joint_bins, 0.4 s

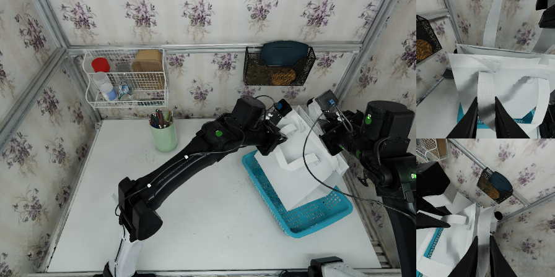R joints 5 65 96 -55 0 -34, 295 -270 441, 92 11 -39, 31 -80 52, 15. L joints -52 118 128 -36 16 6, 328 -185 344, 34 -83 -44, -93 -38 1, 21. Camera -145 35 886, 65 -1 -76, -1 -100 0

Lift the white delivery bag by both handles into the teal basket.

117 105 83 149 116 123 22 123 116 79 166 122 124 41
